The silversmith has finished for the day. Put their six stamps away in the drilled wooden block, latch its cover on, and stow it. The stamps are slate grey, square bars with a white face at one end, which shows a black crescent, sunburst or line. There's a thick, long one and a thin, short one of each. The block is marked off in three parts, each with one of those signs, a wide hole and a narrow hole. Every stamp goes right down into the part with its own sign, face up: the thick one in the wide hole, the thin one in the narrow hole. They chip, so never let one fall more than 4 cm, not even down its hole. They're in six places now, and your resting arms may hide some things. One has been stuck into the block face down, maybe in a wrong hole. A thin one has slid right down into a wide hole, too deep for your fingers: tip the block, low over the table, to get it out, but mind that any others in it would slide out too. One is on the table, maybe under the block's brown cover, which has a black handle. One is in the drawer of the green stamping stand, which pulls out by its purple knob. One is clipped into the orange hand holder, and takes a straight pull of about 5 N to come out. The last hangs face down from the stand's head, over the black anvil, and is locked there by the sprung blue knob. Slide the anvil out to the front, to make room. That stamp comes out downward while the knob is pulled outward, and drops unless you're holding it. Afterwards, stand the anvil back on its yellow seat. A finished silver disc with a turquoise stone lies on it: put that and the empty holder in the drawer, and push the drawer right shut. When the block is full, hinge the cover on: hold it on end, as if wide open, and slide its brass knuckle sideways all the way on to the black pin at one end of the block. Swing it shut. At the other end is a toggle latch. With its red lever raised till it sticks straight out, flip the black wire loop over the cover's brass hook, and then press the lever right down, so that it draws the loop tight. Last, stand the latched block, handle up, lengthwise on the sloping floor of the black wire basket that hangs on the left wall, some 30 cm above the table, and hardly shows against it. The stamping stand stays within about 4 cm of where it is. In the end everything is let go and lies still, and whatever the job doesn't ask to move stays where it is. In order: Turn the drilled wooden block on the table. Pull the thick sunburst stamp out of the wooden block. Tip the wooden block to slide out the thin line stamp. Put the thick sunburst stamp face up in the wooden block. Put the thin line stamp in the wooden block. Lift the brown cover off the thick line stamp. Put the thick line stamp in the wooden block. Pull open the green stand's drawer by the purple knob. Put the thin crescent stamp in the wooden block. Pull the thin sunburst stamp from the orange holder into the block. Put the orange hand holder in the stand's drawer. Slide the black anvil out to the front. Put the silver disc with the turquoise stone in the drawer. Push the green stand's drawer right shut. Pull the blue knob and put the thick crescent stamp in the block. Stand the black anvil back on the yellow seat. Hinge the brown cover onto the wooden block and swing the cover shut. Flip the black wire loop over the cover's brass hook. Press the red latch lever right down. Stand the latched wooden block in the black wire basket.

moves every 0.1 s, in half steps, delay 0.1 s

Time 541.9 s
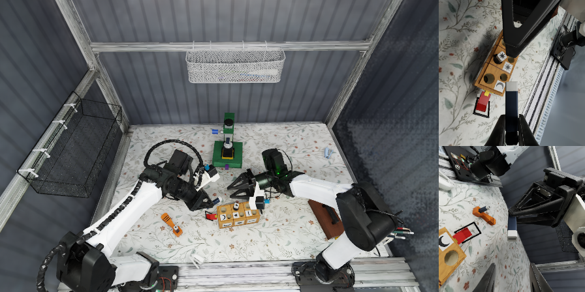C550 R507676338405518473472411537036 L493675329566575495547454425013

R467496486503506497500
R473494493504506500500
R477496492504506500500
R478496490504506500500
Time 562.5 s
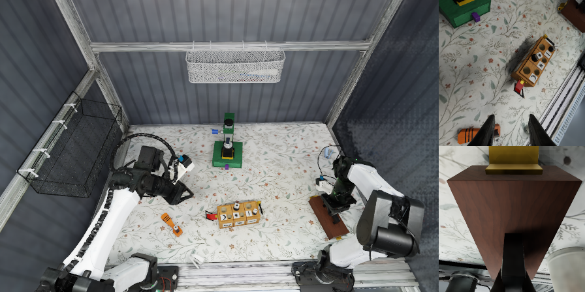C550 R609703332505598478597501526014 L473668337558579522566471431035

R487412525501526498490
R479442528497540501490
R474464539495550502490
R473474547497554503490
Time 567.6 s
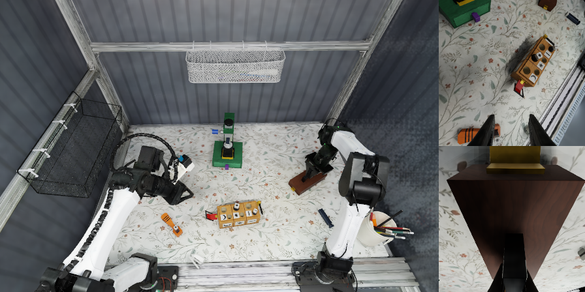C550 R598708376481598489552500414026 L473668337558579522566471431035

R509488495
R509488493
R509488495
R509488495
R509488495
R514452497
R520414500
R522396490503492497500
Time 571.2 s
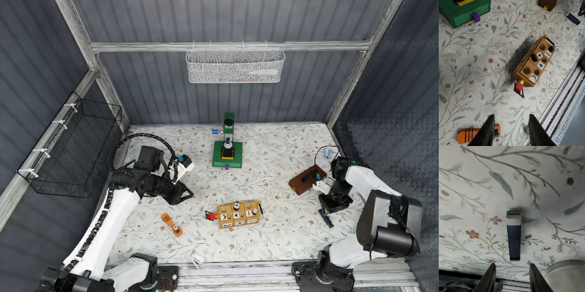C550 R607708333504598483595501530037 L473668337558579522566471431035

R506502502
R506500502
R504500502
R504500500
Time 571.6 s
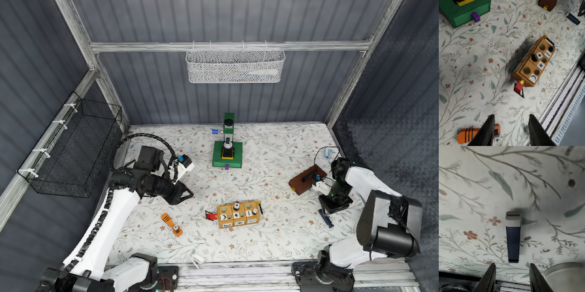C550 R607709333505599484595501532037 L473668337558579522566471431035

hold
hold
hold
hold
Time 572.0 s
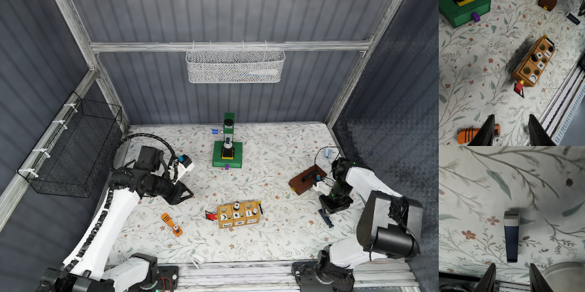C550 R608709333505599484595500533037 L473668337558579522566471431035

hold
R500516500
R500530500
R500538500500498500500
R501538503
R502530505
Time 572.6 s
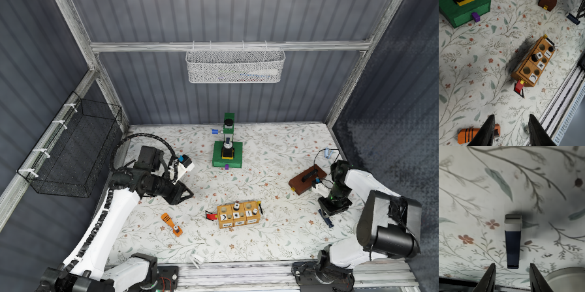C550 R608712333506599485594500533037 L473668337558579522566471431035

R502526505
R503524503
R502526501
R501528498
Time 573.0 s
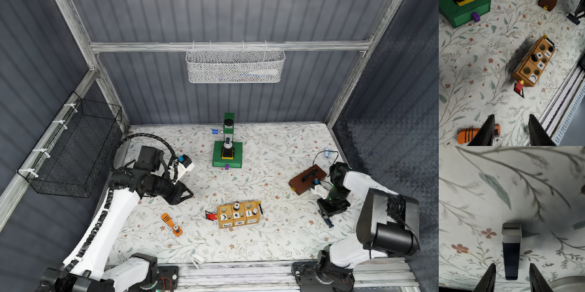C550 R608715333506599486594499534037 L473668337558579522566471431035

R501526498
R501522498
R500516500
R500512500
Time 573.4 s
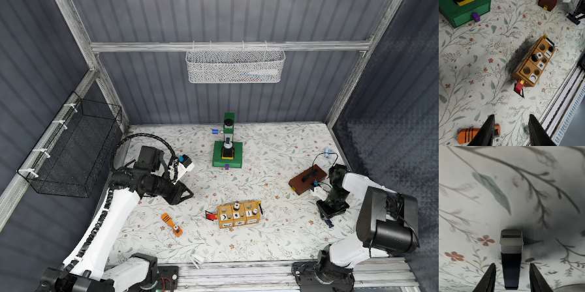C550 R608718333506599486594499534037 L473668337558579522566471431035

R500510500
R499510497
R499510497496500500491
R499506497497500501491
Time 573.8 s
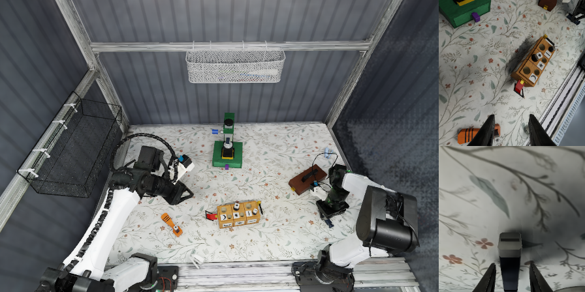C550 R608718333506599486594499534035 L473668337558579522566471431035

R499504497498500499482
R498502499500500500482
R498502499500500500485
R498500499500500500488
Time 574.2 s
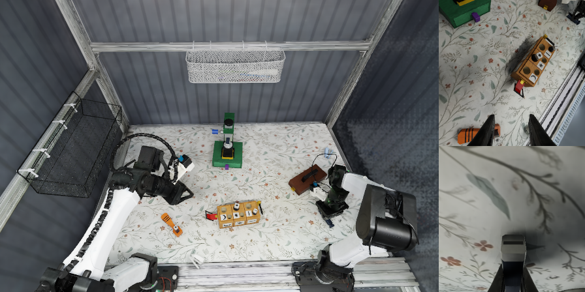C550 R608719333506599485594499534017 L473668337558579522566471431035

R498500499500500500493
R500500500500500500493
R500500500500500500493
hold
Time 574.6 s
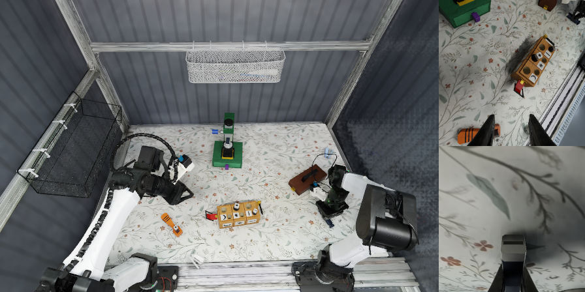C550 R608719333506599485594499534017 L473668337558579522566471431035

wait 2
R500470500 L516492503493490497500
R498440499 L533482504485480494500
R498426499 L538478508485476495500
R487410510510496502490 L544470515481468494500
R472406510516492503490 L545466522479460493500
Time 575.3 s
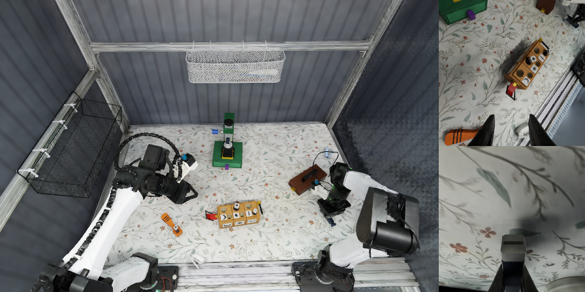C550 R608714333506599485594499534017 L478666336559579519569465437035

R471428503514492504490 L533474519483466495500
R453440508523490508490 L537472520481462494500
R437454514532488512490 L539470521479458493500
R420450524544484515490 L551462522475454491500
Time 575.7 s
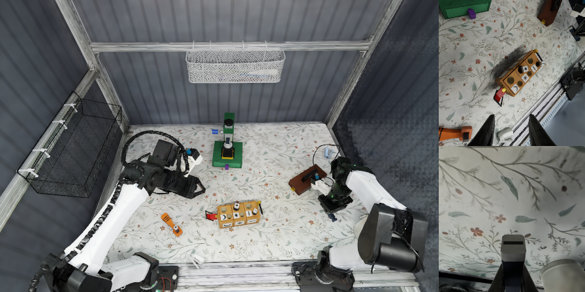C550 R605704334507600495592496539017 L485662338558579520576456452035

R413450525549484517490 L555462524474450491500
R414448532554484517490 L555462524471448492500
R414448537554486517490 L553464523471448492500
R413446541556486518490 L551464522471446492500
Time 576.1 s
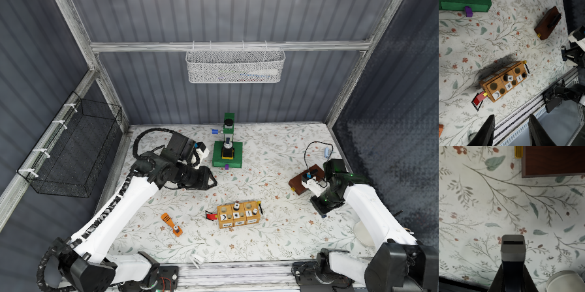C550 R592698335501599517587491548017 L495656340558579520581448473035

R414444543557486520490 L549466519468446493500
R415440546557486520490 L549468517467446495500
R414436548558486521490 L549468517466448494505
R413432550561488520490 L548472514466448494505
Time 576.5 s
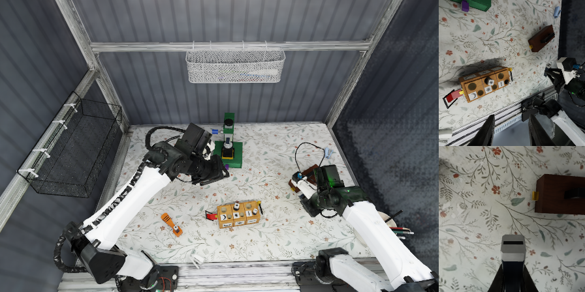C550 R579692338492592539582484555017 L505650342558579521581441499036

R415430550561488520490 L546472514466448494500
R419424552563490521490 L547474512466448494500
R419418556565492522490 L547474512465448496500
R419412556567492522490 L529488508474460500500
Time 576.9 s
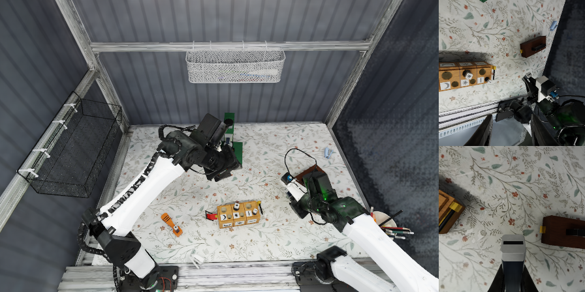C550 R567688340481582555577478560017 L513644344558579521576439523040

R417406556568492523490 L509500504483472504500
R417406556569492526490 L492512499491482507500
R417404556571492527490 L491508500496490505500
R416400553572490529490 L495504502500494504500
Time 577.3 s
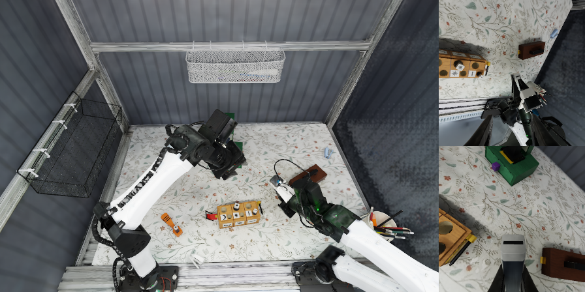C550 R555684344471566569572467561017 L517642345556580520570441540040

R414392552574488530490 L497504503500496504500
R413382550575488533490 L497504503
R412374547575486533490
R438378537561492531490
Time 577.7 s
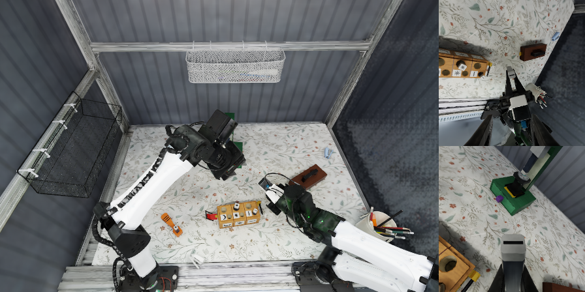C550 R541680349459544580568455559017 L516642345554581521570442542040

R443376532561492531490
R449380526556492531490
R447394523553490528490
R463406515543492525490
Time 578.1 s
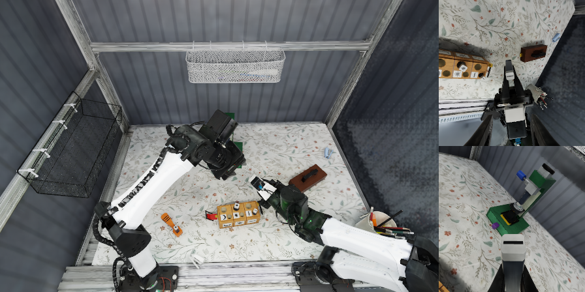C550 R532674353452525584567448553017 L516643345554582522570443542040

R467404510541492526490
R469406506539492526490
R467414505535492524490
R471420503532492521490
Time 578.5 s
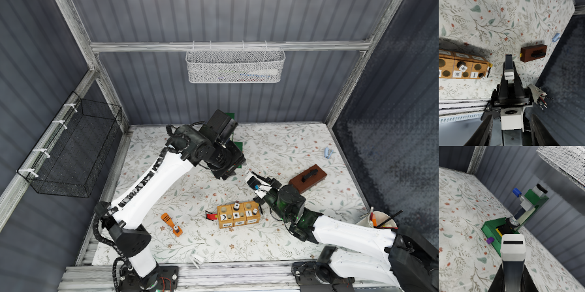C550 R528670356450513585567444548017 L516643345554582522570443542040

R474420500530492522490
R476420500530492522490
R476422500530492522490
R476424500528492521490
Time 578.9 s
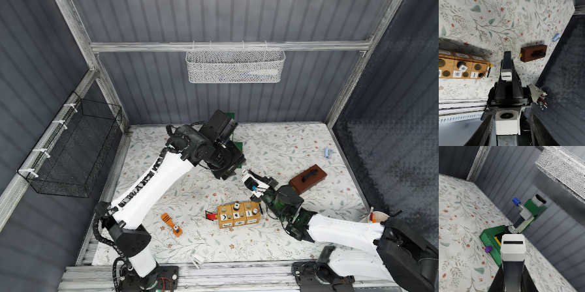C550 R525668357447507585567442546017 L516643345554582522570443542040

R481426498526494520490
R486426496522494520490
R491428496520496520490
R491434496518496519490
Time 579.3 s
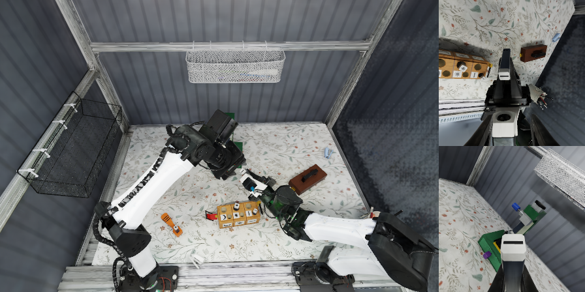C550 R523667357446503584567441545017 L516643345554582522570443542040

R493436497516496518490
R493438497516496518490
R493442497515498515490
R494450498511498514490
